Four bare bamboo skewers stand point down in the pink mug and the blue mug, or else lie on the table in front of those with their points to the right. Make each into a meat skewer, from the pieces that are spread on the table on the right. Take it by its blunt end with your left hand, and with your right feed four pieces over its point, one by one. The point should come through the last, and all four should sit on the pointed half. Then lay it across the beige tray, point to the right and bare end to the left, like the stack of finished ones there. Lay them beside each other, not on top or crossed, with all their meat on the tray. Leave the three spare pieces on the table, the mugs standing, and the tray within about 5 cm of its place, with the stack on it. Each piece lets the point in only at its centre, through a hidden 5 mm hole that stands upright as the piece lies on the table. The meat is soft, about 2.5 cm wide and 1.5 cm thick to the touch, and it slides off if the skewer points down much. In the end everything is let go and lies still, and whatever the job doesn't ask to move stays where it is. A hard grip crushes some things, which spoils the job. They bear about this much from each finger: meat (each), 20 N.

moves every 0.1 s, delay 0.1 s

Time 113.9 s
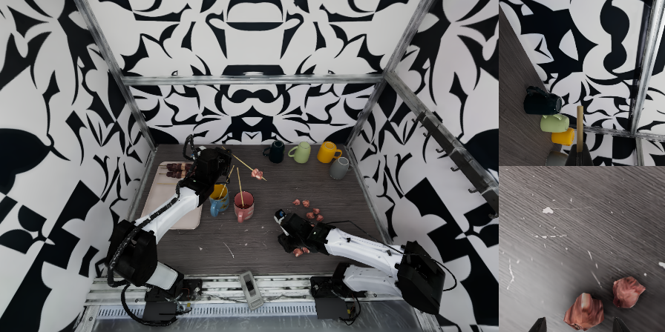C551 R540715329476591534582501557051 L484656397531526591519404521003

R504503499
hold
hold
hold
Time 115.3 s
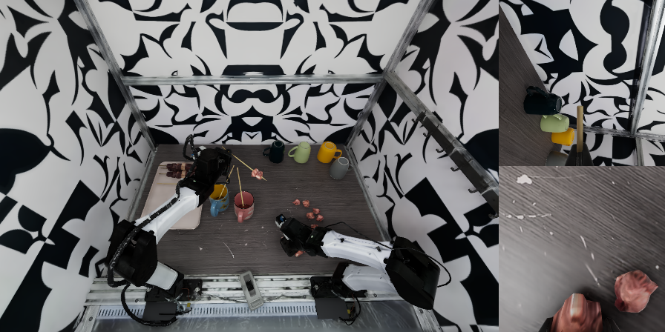C551 R543723328479592532582498557038 L484656397531526591519404521003

R494500504502500502495
R495499504501500502495
R495499503501500502495
R495499503501500502495
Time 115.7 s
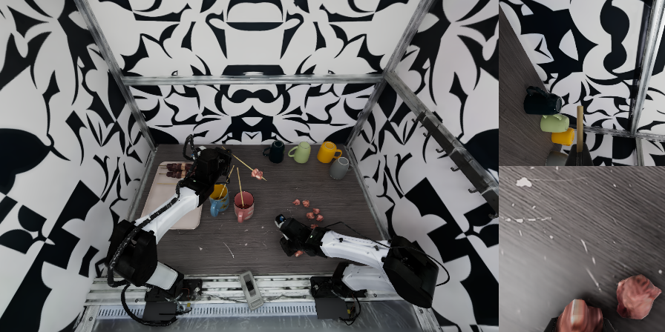C551 R543724328479592533582499557032 L484656397531526591519404521003

R495499503501500502495
R496499502501500501495
R497499501500500501495
R498499501500500501495
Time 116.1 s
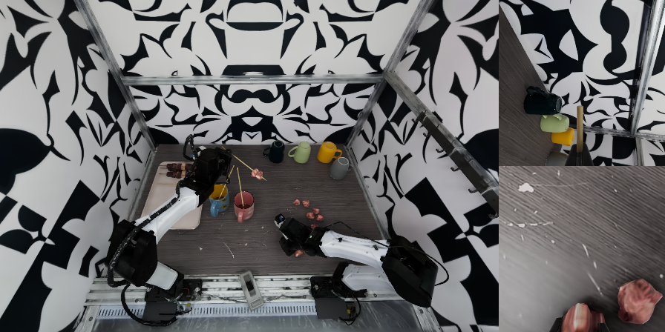C551 R542724329478592534582499557025 L484656397531526591519404521003

R499499501500500501495
R498491501500500501495
R498483501500500501495
R497470504502502506495
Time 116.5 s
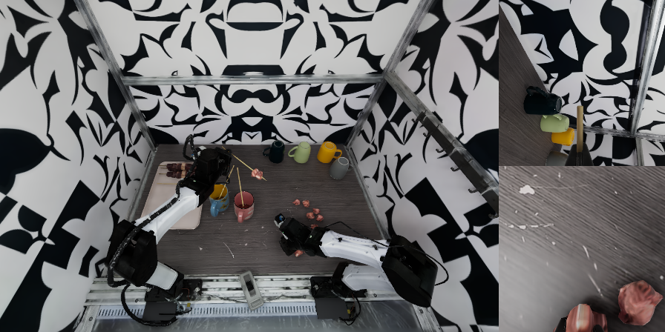C551 R542723329478592533582499557017 L484656397531526591519404521003

R495459507504505511495
R494453509506508517495
R494454509507510520495
R493456510507511522508
